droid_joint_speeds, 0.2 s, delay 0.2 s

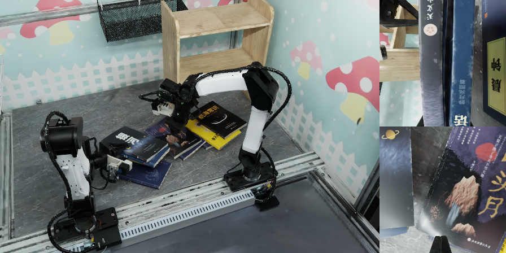R joints 45 86 63 -49 1 4, 232 -79 112, 23 19 -96, 65 -76 0, 0. L joints -12 89 4 66 53 101, 225 118 90, 39 -90 -21, -15 16 -98, 23. Camera -726 236 1018, 70 -28 -66, -36 -93 1

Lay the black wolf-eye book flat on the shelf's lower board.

[0.00, 0.00, 0.00, 0.00, 0.00, 0.00, 1.00, -0.01, 0.00, -0.01, 0.01, -0.01, 0.00, 1.00]
